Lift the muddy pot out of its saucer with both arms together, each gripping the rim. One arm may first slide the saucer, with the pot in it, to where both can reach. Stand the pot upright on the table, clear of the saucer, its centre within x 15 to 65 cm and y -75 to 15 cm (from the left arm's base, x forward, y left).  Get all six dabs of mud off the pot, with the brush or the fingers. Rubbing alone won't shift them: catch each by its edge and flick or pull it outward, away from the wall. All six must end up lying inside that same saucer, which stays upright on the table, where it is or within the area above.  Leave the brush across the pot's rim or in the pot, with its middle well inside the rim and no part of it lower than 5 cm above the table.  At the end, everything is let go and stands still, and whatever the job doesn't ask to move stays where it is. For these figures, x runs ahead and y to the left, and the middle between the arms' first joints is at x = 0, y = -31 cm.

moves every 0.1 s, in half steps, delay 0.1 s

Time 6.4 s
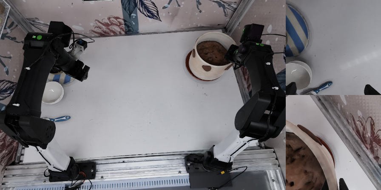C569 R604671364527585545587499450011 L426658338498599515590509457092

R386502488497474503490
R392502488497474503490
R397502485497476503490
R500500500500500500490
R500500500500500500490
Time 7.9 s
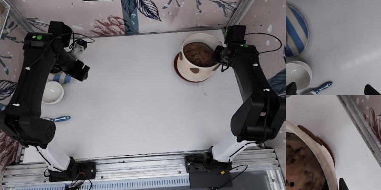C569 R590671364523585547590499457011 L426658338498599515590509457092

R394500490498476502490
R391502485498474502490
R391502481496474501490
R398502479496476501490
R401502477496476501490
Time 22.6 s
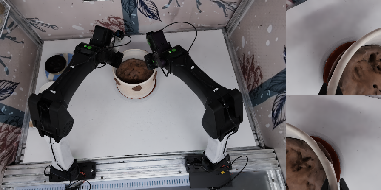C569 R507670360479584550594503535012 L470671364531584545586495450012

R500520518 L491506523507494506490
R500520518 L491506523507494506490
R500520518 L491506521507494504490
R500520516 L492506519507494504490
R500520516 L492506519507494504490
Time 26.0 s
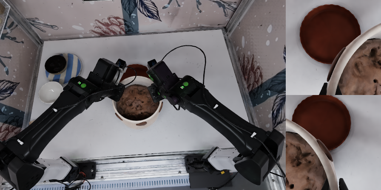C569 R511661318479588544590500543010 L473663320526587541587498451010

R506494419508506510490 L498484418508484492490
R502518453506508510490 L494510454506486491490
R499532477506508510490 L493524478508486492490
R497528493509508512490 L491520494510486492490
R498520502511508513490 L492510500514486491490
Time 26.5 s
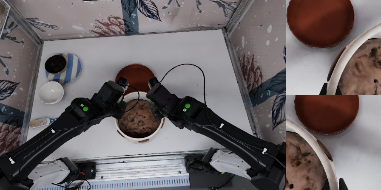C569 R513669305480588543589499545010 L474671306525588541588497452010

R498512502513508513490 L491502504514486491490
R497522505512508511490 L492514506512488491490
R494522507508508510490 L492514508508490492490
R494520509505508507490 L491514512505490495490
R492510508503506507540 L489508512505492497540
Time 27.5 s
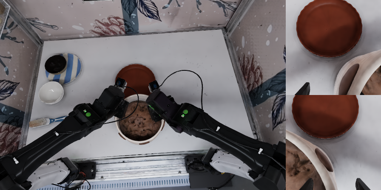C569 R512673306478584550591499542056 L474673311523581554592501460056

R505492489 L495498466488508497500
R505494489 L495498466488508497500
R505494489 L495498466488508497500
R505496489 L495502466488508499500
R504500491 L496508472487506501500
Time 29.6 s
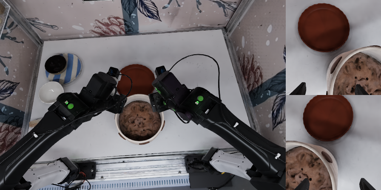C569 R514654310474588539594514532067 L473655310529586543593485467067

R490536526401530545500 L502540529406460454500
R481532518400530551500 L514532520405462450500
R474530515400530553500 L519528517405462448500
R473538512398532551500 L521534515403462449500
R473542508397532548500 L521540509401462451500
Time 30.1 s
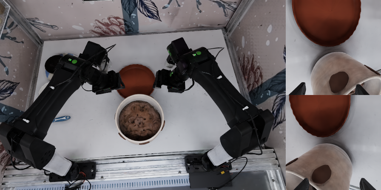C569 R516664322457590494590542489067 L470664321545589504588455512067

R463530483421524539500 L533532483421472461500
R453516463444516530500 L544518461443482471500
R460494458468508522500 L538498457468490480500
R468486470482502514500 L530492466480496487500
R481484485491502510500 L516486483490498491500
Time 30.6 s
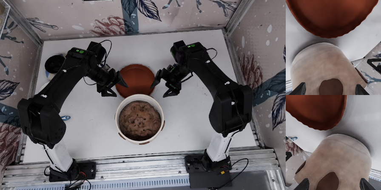C569 R513673321440574469578546458067 L474672321561577480576452544067

R487486493496500507500 L509484490494498492500
R489488493496500507500 L506486491495498495500
R490488491497500505500 L504486491495500495500
R492490492 L504488493
R495492495 L502490492
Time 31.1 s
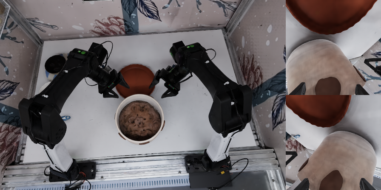C569 R511672320438571468577547456067 L476671320563575479574451546067

R497494495 L501490496
R500496498 L500492498
R500496498 L500494502
R500496498 L500494502
R500498498 L501496504
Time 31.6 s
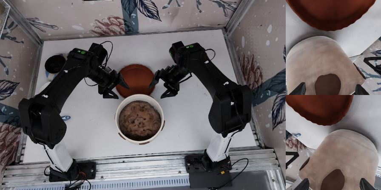C569 R510671320437570467576548456067 L476670319563574477574452547067

L500498502
hold
hold
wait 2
L510508484502498500500
L522516468
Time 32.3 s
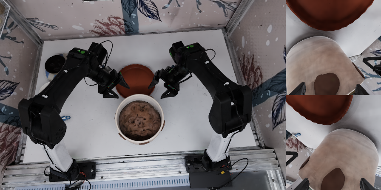C569 R510671319437570467576548456067 L476670319563574478574451546067

L529524455502494500500
L535530455500492502500
L526526477500490502500
L513522497500490502500
L504522501495494503495
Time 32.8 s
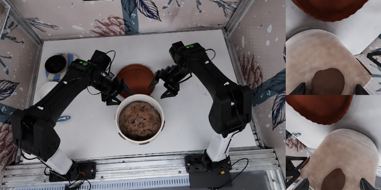C569 R510671319437570467576548456067 L480670312565574481572448546068

L497520503493496505495
L496518501493498505490
L496518501493498505490
L498520500493498505490
L502518498493500503490
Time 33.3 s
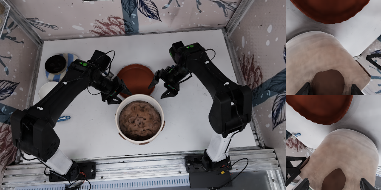C569 R510671319437570467576548456067 L480671312564575483572449547054

L504516499494500501490
L504516499496500499490
L497514514496500499490
L488512526496502499490
L475506548498502500490
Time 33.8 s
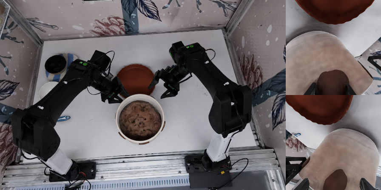C569 R510671319437570467576548456067 L479672312564574481572451549040

L463502563502500500495
L465510580512496509495
L476516579519496515495
L492532599533492526505
L500548627545486535500
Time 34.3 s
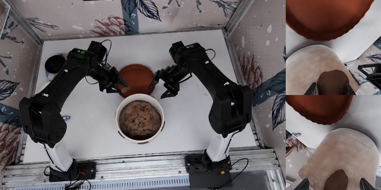C569 R510671319437570467576548456067 L476672325564575485572449547039

L505562657552478541500
L505568674556470544500
L498566660549468538500
L493560640544466533500
L486536597532474524500
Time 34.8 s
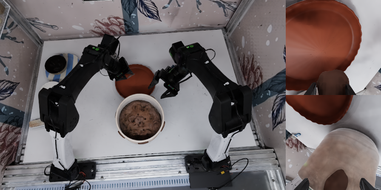C569 R510671319437570467576548456067 L480684349548587510578452540039

L485512566523480516500
L486496544516486510500
L486492534513488505500
L487494528511490505500
L488496524509492504500
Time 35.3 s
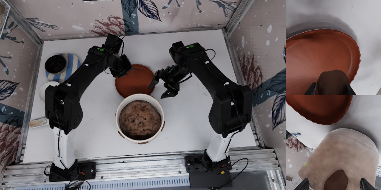C569 R510671319437570467576548456067 L480688356542589520578454541039

L489498520507494504500
L491498512505496503500
L496498507
hold
hold
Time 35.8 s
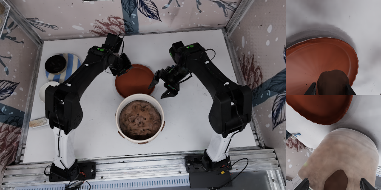C569 R511671319437570467576548456067 L479688359539589525578454542039

hold
hold
R489504483500502500500 L498520500
R480506469502506502500 L498542500
R472510453502510502495 L496564499496500499500
R468508452502512502495 L495578495494500501500
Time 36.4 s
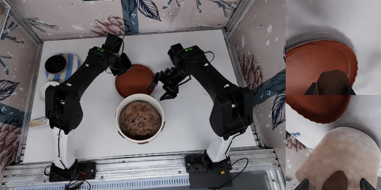C569 R509672316437571467576547456066 L479689360539588526578453541039

R475504476503512503500 L495562497
R482506490500508502500 L495544497
R488502491495502503495 L494524499498500500519
R495500493493500503495 L494516499498500500519
R498500491493498505490 L493518494496500501513
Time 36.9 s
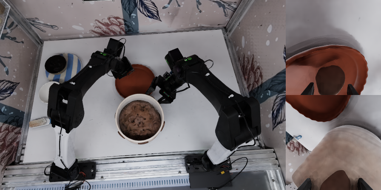C569 R506672313436572474574549453060 L479696360539588526578453541051

R498500491493498505490 L492520492
R498500491493498505490 L492494492
R496500491493498505490 L495466493
R496500491493498505490 L496436491
R494500488493498505490 L499406494498500500500
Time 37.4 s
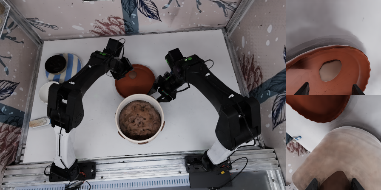C569 R507672314436573475574549454042 L478695359538589524578455543058

R503500503491498504490 L494412474491494496507
R514500518491498504490 L485426449481488494507
R526496539493498505495 L470436405461478489506
R534492557497500503495 L460432378451468483500
R520500576521490507495 L452428350441458480500
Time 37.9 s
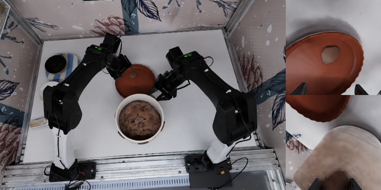C569 R508672316435571471574548453039 L476687353538591517575459552066

R501514578540478511505 L449428337435450479500
R474534586565460513500 L453430329431446480500
R454546602587448514500 L455434328426442481500
R443548616605440510500 L458438326424440483500
R441550622616436504500 L458440326424438485500
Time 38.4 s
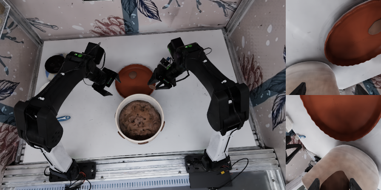C569 R506674330433571479574564481039 L464678325545589495549480585067

R447548623622434495500 L464444342429442488500
R453548625623434489500 L472446360437446490500
R457550624624432479500 L506460395453462491500
R459552624623432473500 L531474417464474494500
R465552615614438467500 L535480446477484495500
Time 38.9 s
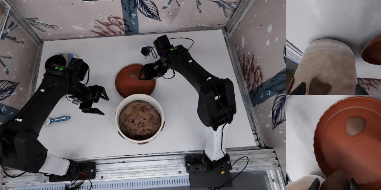C569 R495683344438578498566553553039 L457672302553583481519510598067

R469548608605444464500 L526482465485490494500
R484530589578466475500 L513480478491492496500
R494512570553482483500 L506478483493494494500
R504500556535496492500 L504478481493496494500
R506500546524500495500 L504478481495498495500
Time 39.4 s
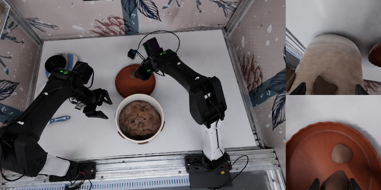C569 R490690354446583515549516586039 L461672298554581478515516598067

R503500542519504496500 L503482480495498497500
R504500538517504498500 L502488484
R503502533513506499500 L501496488
R501502525508504500500 L502500492
R499502514 L501502496
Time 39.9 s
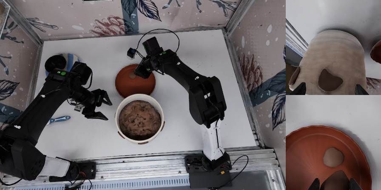C569 R490690357448582522548508587039 L462670296556580478514517597067

R499500506
hold
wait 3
R500522498 L515510499500504500500
R500544498 L532518495502506500500
R501566496 L546524494502510500495
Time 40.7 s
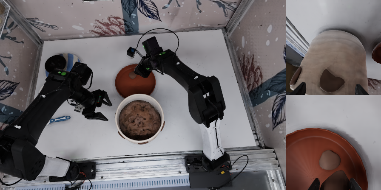C569 R489690359447581525549505587038 L462670295556580477514519597067

R504586491494500499500 L552528497502510500495
R507572489494502499500 L537522507
R504544493 L520518511
R503516495498500500519 L508512512500498498495
R502506498500500500519 L502506511500500498495
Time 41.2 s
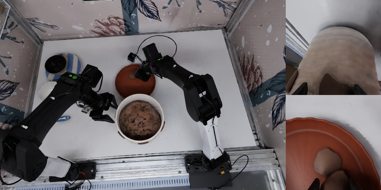C569 R489700359448582524549506587041 L468672294554580475519518597061

R503508495498500500512 L500506508500502498490
R503508495 L501506506498502498490
R506482493 L503506505498502498490
R506456493 L503506503498502498490
R509428490 L503506503498502500490
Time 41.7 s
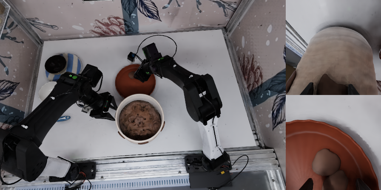C569 R489700359448582524549506587056 L468673294554581475518517597045

R509400490 L503506503498502500490
R522396476500496498507 L488506506498502500490
R538400459499492496507 L473506510498502500495
R566412429498486491508 L454502514500502500495
R588430401496480489505 L436500518501500504495
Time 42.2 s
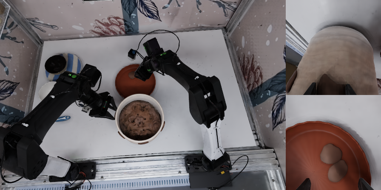C569 R492690356449583522548506587064 L467673294556579474520518596040

R607446373493476486500 L439500533514506509505
R609450363495472487500 L450496546528516513500
R604450360498472489500 L470504577551528518500
R600450359500472492500 L481514602567538521500
R589454352499476494500 L499526631582548527500
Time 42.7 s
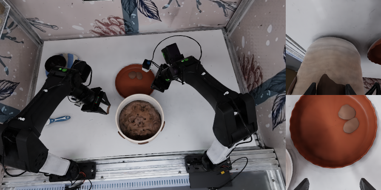C569 R513681335455588515539504592067 L459674302553583480524508597040

R584456347501478496500 L514530653592558529500
R567462335498484498500 L533530668599564535500
R555464330498488500500 L541528680603564536500
R540468326497492505500 L544526684602560540500
R530474322496494509500 L546524685600556539500
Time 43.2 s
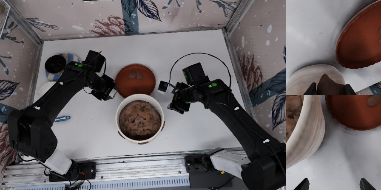C569 R529672308456588516532499595067 L465682324537593504559473576040

R519482334495494513500 L538518667586544536500
R514488347493496515500 L532508647575534531500
R491500395489498512500 L516490610557520521500
R470510434488498508500 L506474581542510514500
R473514467487502503500 L501466560533502508500
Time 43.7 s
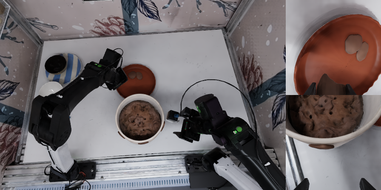C569 R530667282447583518527496596067 L472692343526593527581463546040

R487514487490506500500 L501466549527500506500
R500504498496508501500 L500470543524498503500
L501470539520498503500
R503500497 L503472533518498502500
R503502495 L502478525512498501500
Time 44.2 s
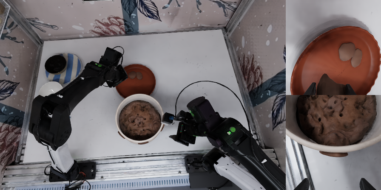C569 R527669279447584514527501596067 L471690348524591535582462542040

R503502495 L501488513508500502500
R503502497 L500496502
hold
hold
hold
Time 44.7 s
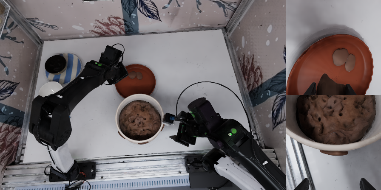C569 R528669279447584514529501596067 L472688350523589539583461540040

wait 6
R485506505 L501522494
R467510509500504500500 L504546493498500498500
R454514514 L504566491
R448516521502510500500 L506574493497498497500
R447514527504514501500 L508554502
R446512529505514503500 L507540506
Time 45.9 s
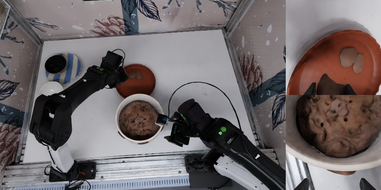C569 R522672279449585513528502596067 L471695349523589539583461540040

R461502526507512506500 L503528503498498498519
R476498523505510505500 L502524498497498497519
R488490516505506507495 L501526496494498499512
R493486511505502507495 L501526496494498499500
R494486509505500505490 L499498494494498499500
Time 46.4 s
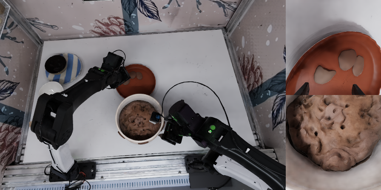C569 R518675281451586516533501594064 L472696350524588540583459539058

R492486506505500507490 L499468496
R491488504503498507490 L498428491
R491488502503498507490 L498396491
R489488502503498507490 L495380468506502499507
R487488501502498509490 L491376442509506498507
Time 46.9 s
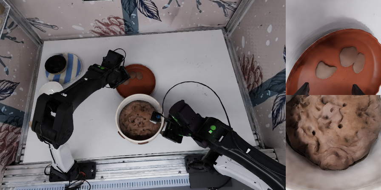C569 R518675282452586518534500594047 L472693348523590537583462541060

R503488497502498509490 L483378404513510499506
R520488494503498507490 L475392377514514501500
R540484487501498504490 L470404362516518502500
R557482482500498500495 L470406364522522503500
R564490496487494475495 L470412364526528504500
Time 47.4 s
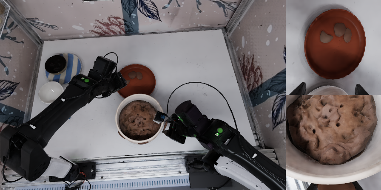C569 R521672281448583520535500594041 L470672328529586542584456531067

R567500511474492451495 L468422361529534507500
R559496538462484432505 L467442355532546513500
R558496552458478423500 L468458351532556520500
R551496571466464425500 L469482349534572530500
R545492580471452430500 L466500351537582537500
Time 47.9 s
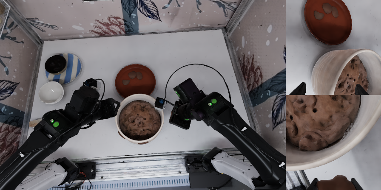C569 R528669293472596505532505594041 L466658298541577548589454498067

R519494597489442448500 L467528365536590547500
R497500610502434464500 L466546377535592553500
R477510612515436479500 L469558401533590555500
R459518618523440489500 L473560414531586552500
R444536620528446494500 L489550457525564543500
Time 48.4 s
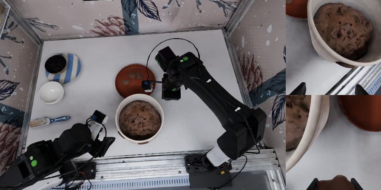C569 R522669318491600502501498600041 L464664271549579537577480439067

R430550626534450495500 L510536490520544529500
R421566623540448489500 L511516513515522516500
R414576618543442481500 L509504514513512507500
R419568596540444478500 L504492511512506501500
R432558581538450478500 L500488508511504498500
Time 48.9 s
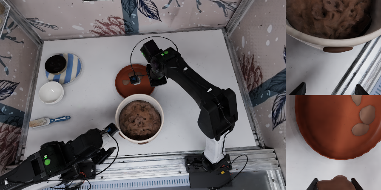C569 R507681340489597520470478593041 L465672267542586530562497422067

R465530554527468482500 L498488508509502498500
R488510534518482486500 L498488508507502497500
R502502519509492488500 L499490506507500497500
R504504509505496489500 L501492504
R508508502500498490500 L502496502
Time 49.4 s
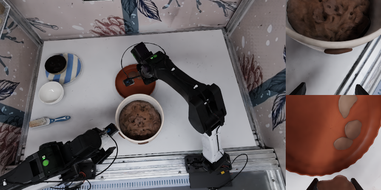C569 R500686349489594531454467583041 L465671268543584532561499421067

R507512497498498489500
R506512493495500493500
R504510493495500495500
R504504493
R503500495
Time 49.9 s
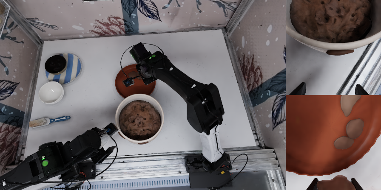C569 R500687349492595531452469582041 L465670268543584533561500421067

hold
hold
hold
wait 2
R498520502 L513500489498486500500
R493542503 L528500478498474500500
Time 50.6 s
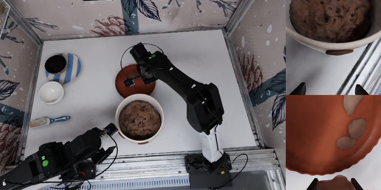C569 R501687349493595531452470582041 L465670268543584534561500421067

R491564502 L536500494498474498500
R492582500 L537500527500472498500
R494566501 L535496553503474495500
R493540503 L541492554506486493500
R495514505505502503519 L546490551506492491500
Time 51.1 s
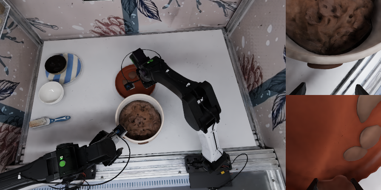C569 R500697348493595529451471582041 L471674267537586535569501427067

R495508503505502503519 L549488548504498491500
R498508500502502502512 L539486534504502493500
R498506498 L527484518504504493500
R500474500 L515480507504504493495
R502446498 L509476504504502493495
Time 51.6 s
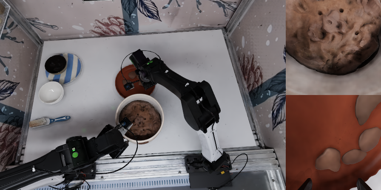C569 R499698349492595531452469582059 L476676273536586537571500430066

R506410493502502502500 L509476504504502493490
R509376490503506505500 L507478506504502493490
R529360462502512511507 L507478506506500493490
R547354439501518515507 L509480506506500493490
R565362406503506505505 L508482508505500495490
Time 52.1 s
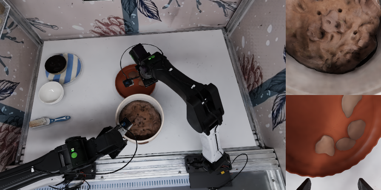C569 R501684347492594532455468583064 L476675272537586536571500429050

R575380386505492495500 L508482510505500495490
R572406365510464474500 L498482498504500493490
R564424355514440456500 L488480483504502493490
R551440350519420443500 L470478471503498495490
R546452353521410437500 L452480460501496494490
